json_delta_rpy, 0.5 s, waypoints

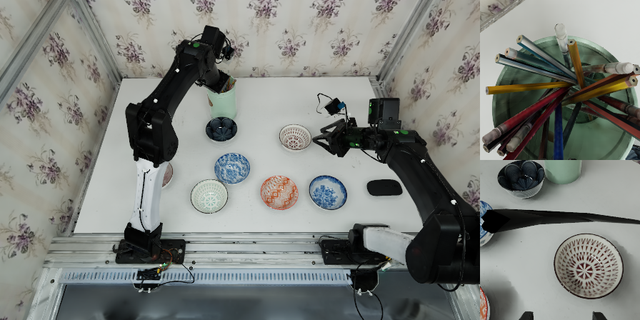R 293 -200 187, 52 62 -59, 76 -65 -2, 38. L 516 123 175, 48 -6 -87, -50 -84 -21, 12. Camera -179 29 818, 52 1 -85, 0 -100 -1

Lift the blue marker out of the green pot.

{"right": {"position": {"x": 0.1, "y": 0.1, "z": 0.1}}, "left": {"position": {"x": 2.0, "y": -0.5, "z": -9.4}, "rotation": {"roll": 0.3, "pitch": 0.9, "yaw": 0.2}}}
